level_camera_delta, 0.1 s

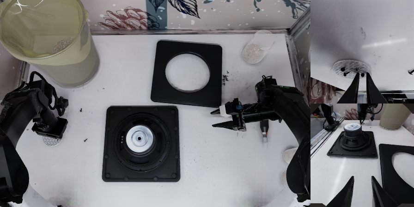R 196 751 187, -88 48 -5, -6 1 100, 41. L -374 830 147, -6 96 -26, 98 0 -20, 17. Camera 848, -1 95 31, 100 1 0

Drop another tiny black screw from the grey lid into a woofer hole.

R500500500500500500499 L500502500500499500499
